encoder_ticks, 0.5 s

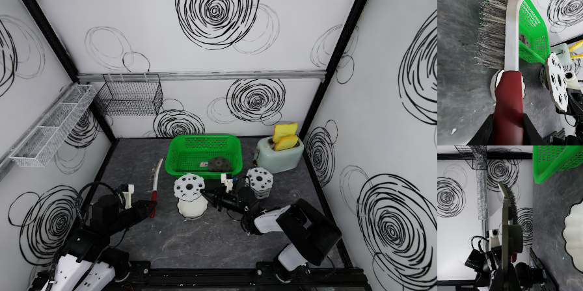R joints 39 86 20 67 -30 92, 240 1 183, 36 93 1, -1 1 -100, 6. L joints -18 23 27 -38 16 -47, 190 196 170, 68 -51 -53, 4 -70 71, 31. Camera -148 -69 882, 67 1 -74, 0 -100 -1
2489,3030,2281,2805,1709,3092,6,1847,2308,2357,1617,2235,1518,31

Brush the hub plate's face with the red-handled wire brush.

2489,3030,2281,2805,1709,3092,0,1861,2323,2366,1968,2572,1180,0
